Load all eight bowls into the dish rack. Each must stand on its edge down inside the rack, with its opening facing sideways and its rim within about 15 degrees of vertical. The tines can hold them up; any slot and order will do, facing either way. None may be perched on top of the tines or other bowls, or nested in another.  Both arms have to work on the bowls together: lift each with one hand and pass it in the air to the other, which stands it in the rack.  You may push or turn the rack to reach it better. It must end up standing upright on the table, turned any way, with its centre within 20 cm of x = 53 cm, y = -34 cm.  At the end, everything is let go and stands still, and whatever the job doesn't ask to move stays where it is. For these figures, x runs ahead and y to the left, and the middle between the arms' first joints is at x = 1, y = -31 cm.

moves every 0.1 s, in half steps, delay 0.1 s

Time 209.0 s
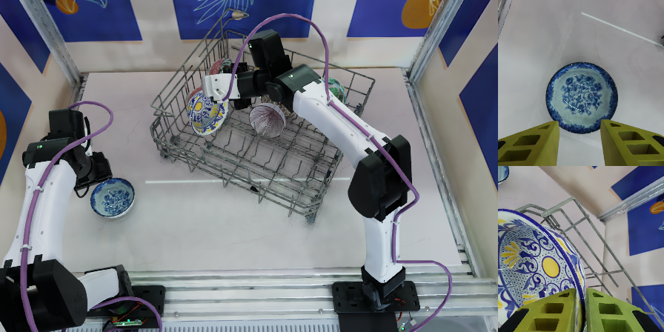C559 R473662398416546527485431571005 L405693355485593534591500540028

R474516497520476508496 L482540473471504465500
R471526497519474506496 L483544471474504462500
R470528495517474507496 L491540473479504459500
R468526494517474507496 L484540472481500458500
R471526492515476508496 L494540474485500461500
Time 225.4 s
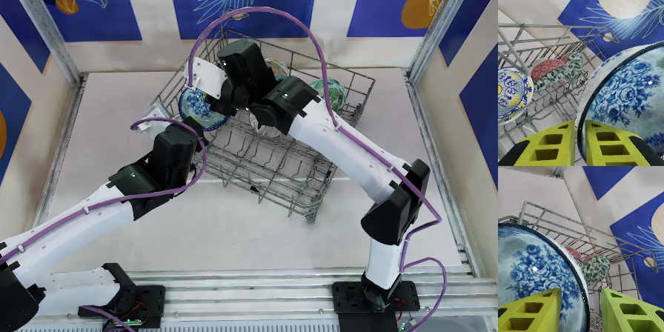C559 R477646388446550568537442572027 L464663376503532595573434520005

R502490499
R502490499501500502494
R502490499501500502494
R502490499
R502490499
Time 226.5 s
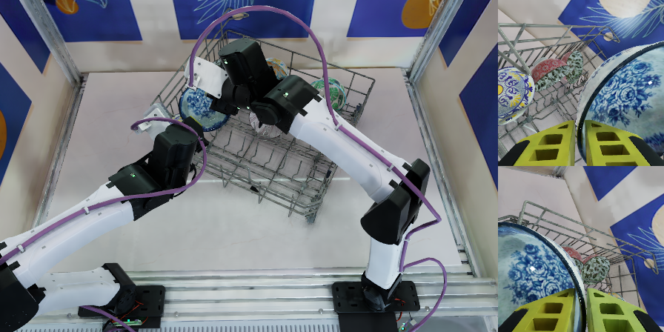C559 R477646389445550567536442573007 L464664376503533594573435520005

R501494497501502502495
R502494499
R502494499
R502494499
R502494499
R502494499
R502494499
R502494499
R502494499
R502494499
R502494499
R502494499
R502494499
R502494499
R502494499
R500496500
R500496500
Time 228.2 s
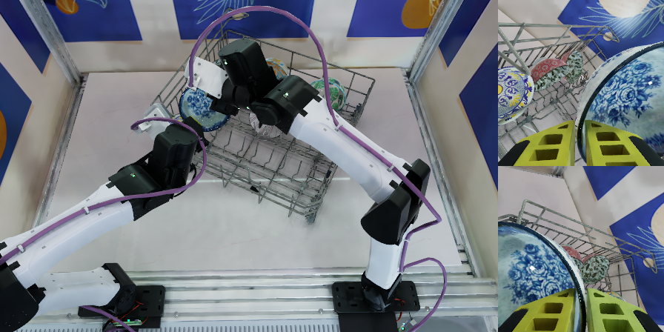C559 R477646388446550568536441572006 L465664376503533594573435520005

hold
L500500500502500499521
L500500500502500499521
R496496502 L502502499498502501515
R496496500503494501500 L498518496493504508500
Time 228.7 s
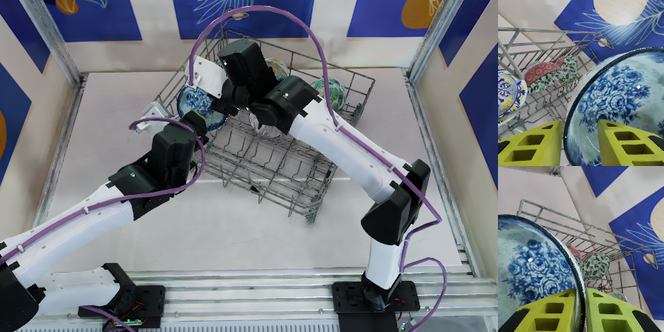C559 R478646388447550569539443572005 L465661376503529596570431519024

R496496500502494499500 L497520495494504510500
R496496500502494499496 L497520495494504510500
R496500509502494499496 L498512474494504510500
R497502520502494499496 L494504454494502510500
R519514533505498488496 L475508443491502513500
R542526548509506478496 L453510443489502514500
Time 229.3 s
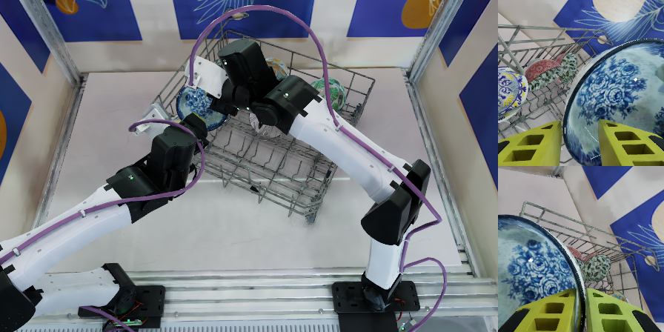C559 R478645388446550568538443573005 L466661373506530595571432517025

R554538553511510472496 L438520457488498517500
R569548548511512465496 L427542467481498525505
R581556540510514459496 L422566479474500533505
R580550529509514460496 L428576483471502535500
R590532524513514460496 L430580482468508534500
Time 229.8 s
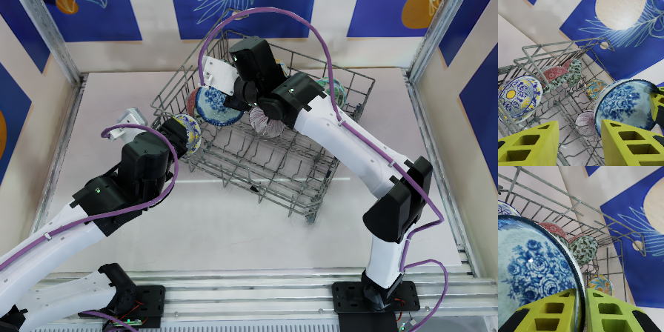C559 R487651396457554573533434568005 L454656367504531595573434519029

R599522519516516461496 L433580483467512532500
R596520516514514461496 L437578483467514532500
R599524519516516461496 L443578480465518529500
R599530519515516459496 L444578479464522527500
R593534515512516458496 L449576479465522524500
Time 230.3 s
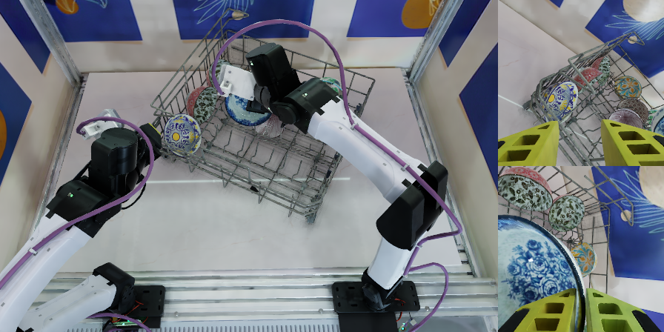C559 R502656399474555579523424560005 L440662366500542591580446525029

R596534516512518458496 L450576476465526520500
R599534515514518457496 L453576474465530515500
R596534512512516458496 L459570476468530512500
R598536511511518456496 L462568474472532507500
R592532509512518458496 L469562475477534503500
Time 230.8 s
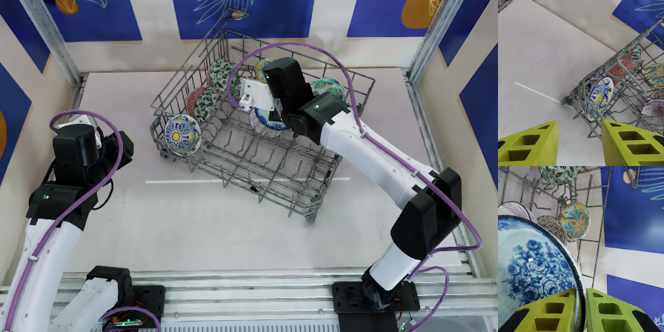C559 R518662400492554584511417554005 L424668364500554584586456528029

R587534507511518461496 L469560478480532501500
R567524504509514469496 L494554483484530499500
R558520504508514471496 L503554483485528497500
R551520503507512474496 L501554484485522497500
R552526501505514475496 L492554484485516497500
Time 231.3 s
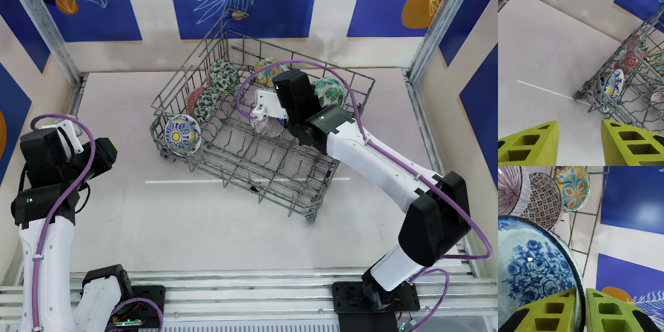C559 R527667401505549587501413549005 L416670361507556582589459520029

R549528500503514476496 L493554486485514497500
R547524499503512479496 L497552486486512494500
R545522500503512479496 L499550485486512494500
R544520498502512481496 L499548485487510493500
R542520499502512481496 L500548487487510493500
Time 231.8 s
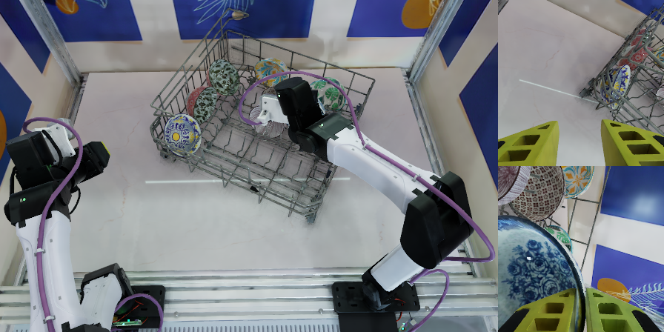C559 R531671402511546588496412547005 L412672361509557582590461518029

R541522497501510479496 L498548487487508491500
R538518496500510482496 L503546487487508491500
R536516495499508485496 L507544487487508491500
R531510495500508487496 L512542487487508491500
R529512494498508487496 L512542489487506491500
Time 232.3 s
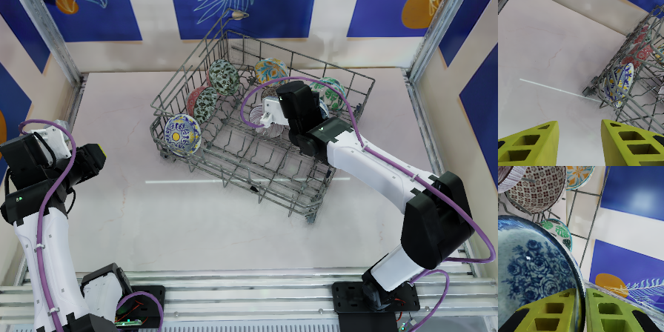C559 R533672402514544589494411545005 L410673360510558581590461516029

R529512494497508486496 L511540490487504491500
R527516495495508487496 L509540491487504491500
R524514494496506488496 L509534491489504492500
R518510495495504491496 L505522493493502495500
R510508497497502495496 L503512496
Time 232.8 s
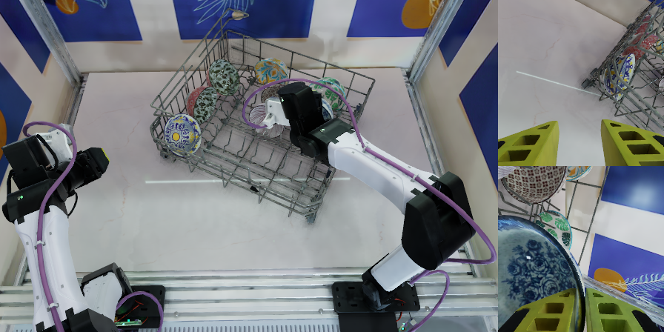C559 R536673402518543588492411545005 L411678359514561578590459517029

R504504498
R501504497
R501504497
R501504497
R501504497
R501504497
R499504498
R499504498
hold
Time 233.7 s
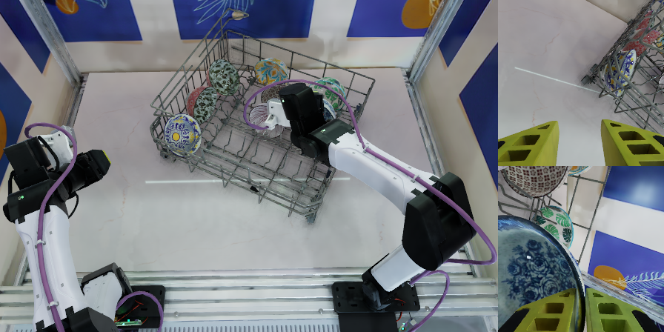C559 R537673401520543588490411545005 L411679359515562577589458517029

hold
hold
hold
R503518505496494493496
R508534512493488486496
R505544511493490486496
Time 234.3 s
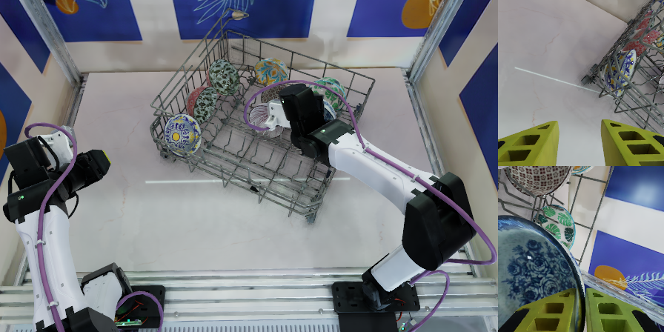C559 R538675401520544587488413547005 L411679359515562577589458517029

R496540513497490495496
R482534514503492501496
R480538514505492504496
R481544516505494504496
R481550516505494504496
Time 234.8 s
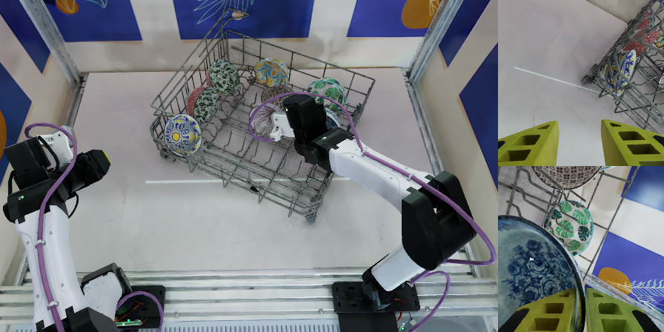C559 R541683400521546586482415550005 L411679359515562577589458517029

R481552521505496504496
R480558523502496504496
R481546521
R483542520502496504496
R485538519504496503496
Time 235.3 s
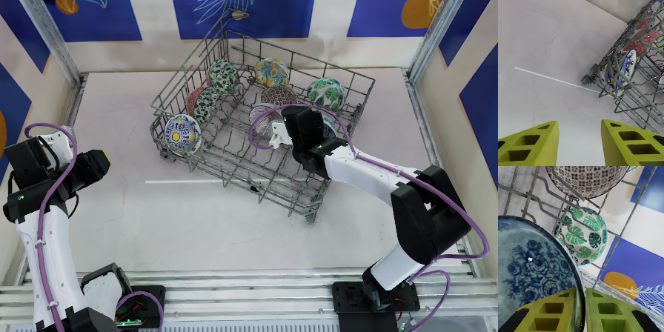C559 R540690401521546586482415550005 L411679359515562577589458517029

R486538521502496504496
R487540518
R488536517
R486536516
R486536516
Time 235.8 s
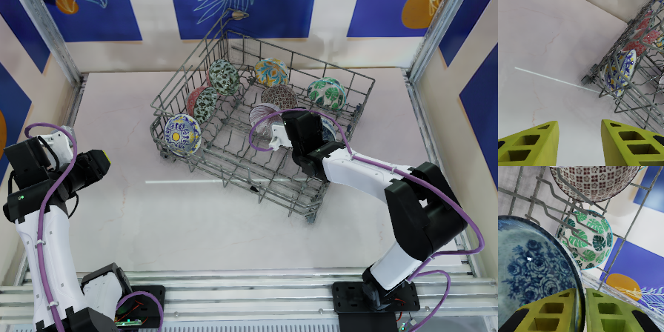C559 R540694402521545587483414549005 L411679359515562577589458517029

R486538516
R487538514
R487532514
R488528513
R487522514
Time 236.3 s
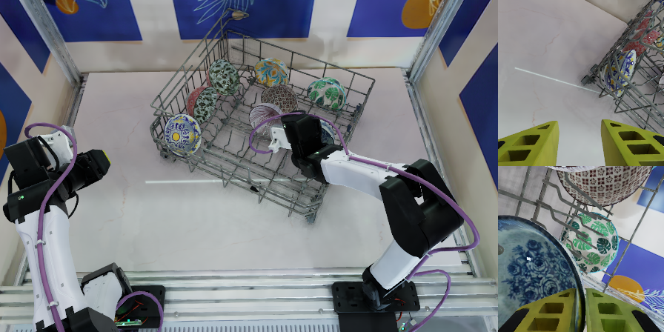C559 R540697402521545587483414549005 L411679359515562577589458517029

R488522513
R488524511
R488524511
R489520510
R494512505
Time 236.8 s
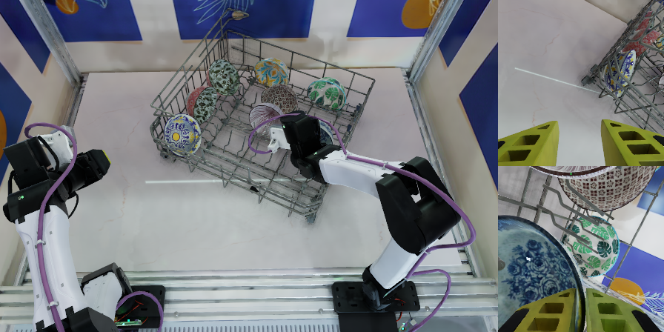C559 R539698403520545587483414548005 L411678359515562577589458517029

R496510502
R500506500
R502506499
R502506499
R502504499
